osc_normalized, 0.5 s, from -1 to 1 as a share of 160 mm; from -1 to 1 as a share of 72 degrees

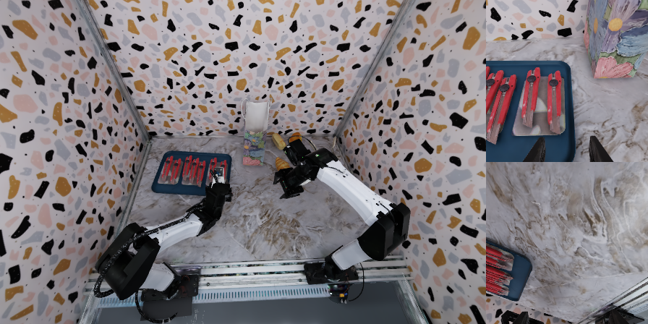R 275 -124 192, 12 35 -93, -94 -26 -22, 60. L 354 101 154, 91 -16 -38, -16 -99 2, 35. Camera -113 73 882, 61 -8 -79, -9 -100 3

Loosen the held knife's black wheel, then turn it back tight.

[0.000, 0.000, 0.000, 0.000, 0.000, 0.000, -0.22, -0.016, -0.002, 0.015, 0.002, 0.001, 0.000, 0.32]
